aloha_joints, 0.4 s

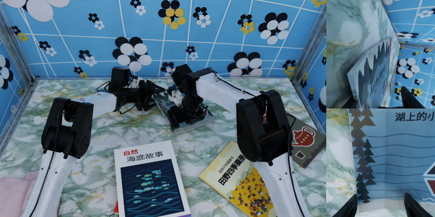R joints 26 142 121 -58 -4 1, 469 -64 22, 15 15 -98, 43 -90 -7, 68. L joints -15 156 122 3 46 -67, 603 16 35, 37 -85 -38, 17 -34 92, 58. Camera -101 12 716, 68 -1 -73, -1 -100 0
[-0.260, 2.726, 2.126, 0.053, 0.799, -1.163, 0.62, 0.451, 2.477, 2.113, -1.010, -0.073, 0.011, 0.73]

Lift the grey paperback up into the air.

[-0.275, 2.737, 2.155, 0.023, 0.781, -1.179, 0.64, 0.448, 2.467, 2.127, -1.043, -0.121, 0.029, 0.86]
